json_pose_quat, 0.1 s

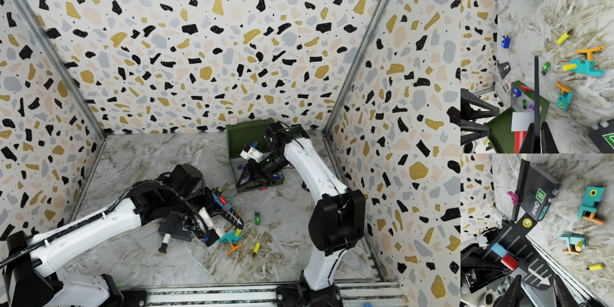R 284 -108 237, -18 69 -70, 18 -68 -72, 34. L 205 -27 227, 18 -66 -73, -30 67 -68, 5. Camera -119 -55 884, 64 -2 -77, -3 -100 0
{"right": {"position": [0.284, -0.108, 0.237], "rotation": [0.385, -0.914, -0.117, 0.047], "gripper": 0.034}, "left": {"position": [0.205, -0.027, 0.227], "rotation": [0.027, -0.173, 0.913, -0.369], "gripper": 0.005}}

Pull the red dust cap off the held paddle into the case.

{"right": {"position": [0.259, -0.087, 0.251], "rotation": [0.413, -0.891, -0.187, 0.035], "gripper": 0.033}, "left": {"position": [0.159, 0.013, 0.219], "rotation": [-0.048, -0.176, 0.921, -0.343], "gripper": 0.000}}
